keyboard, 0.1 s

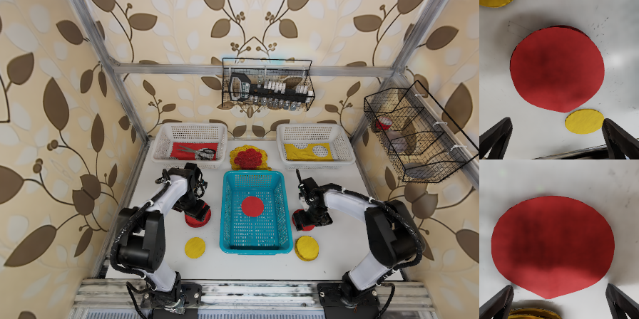R 289 883 345, 2 100 -6, 98 -1 20, 93. L -187 822 368, -2 100 -6, 91 0 -41, 92. Camera 900, 0 79 62, 100 0 0

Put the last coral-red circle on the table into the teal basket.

L> f1 s1
